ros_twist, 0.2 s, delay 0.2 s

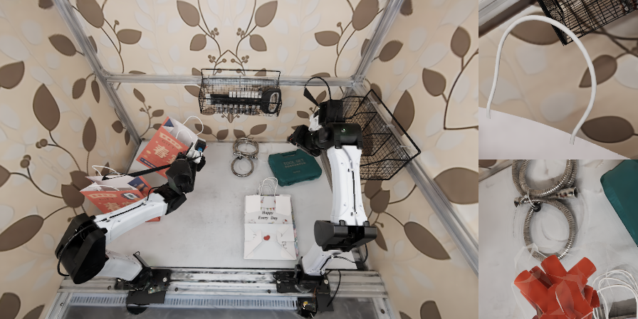R 392 -265 369, 60 28 -75, -20 -85 -49, 48. L 413 127 322, 100 2 2, 3 -86 -51, 3. Camera -118 -60 891, 63 0 -77, 1 -100 0

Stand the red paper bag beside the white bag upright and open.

right_twist: {linear: {x: -0.029, y: 0.105, z: -0.050}, angular: {x: 0.29, y: 0.32, z: 0.04}}
right_gripper: {position: 0.043}
left_twist: {linear: {x: -0.057, y: -0.030, z: -0.077}, angular: {x: 0.36, y: 0.07, z: -0.19}}
left_gripper: {position: 0.000}
